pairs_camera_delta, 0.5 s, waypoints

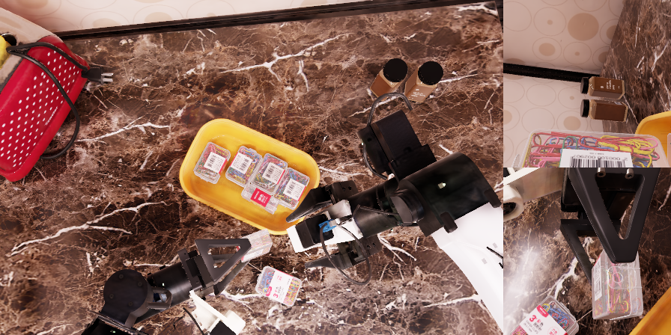R 75 100 696, -73 41 55, -35 -91 21, 60. L -16 133 768, 90 -38 21, -3 42 91, 68. Camera 951, -1 -22 -98

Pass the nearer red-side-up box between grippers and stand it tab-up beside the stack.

R: position x=-9 y=-2 z=+4 rotation rx=-0.1 ry=-0.1 rz=-0.7 grip=-1 | L: position x=-2 y=+7 z=-29 rotation rx=+11.0 ry=+3.0 rz=+3.2 grip=-10
